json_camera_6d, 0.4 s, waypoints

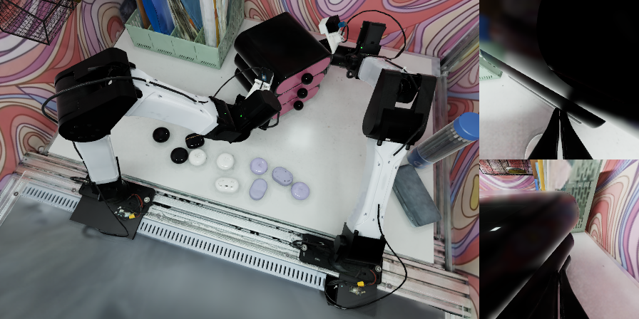R 200 -339 798, -87 -34 35, 46 -82 35, 0. L 61 -164 740, 32 -50 80, 91 40 -12, 0. Camera 696, 0 -39 -92
{"right": {"position": [0.200, -0.339, 0.798], "rotation": [-0.168, -0.467, -0.868, 0.457, -0.817, 0.351], "gripper": 0.000}, "left": {"position": [0.061, -0.164, 0.740], "rotation": [0.263, -0.765, -0.589, 0.909, 0.401, -0.116], "gripper": 0.000}}

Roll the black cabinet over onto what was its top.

{"right": {"position": [0.207, -0.346, 0.804], "rotation": [-0.154, -0.472, -0.868, 0.414, -0.829, 0.377], "gripper": 0.000}, "left": {"position": [0.037, -0.154, 0.723], "rotation": [0.232, -0.765, -0.601, 0.913, 0.385, -0.137], "gripper": 0.000}}
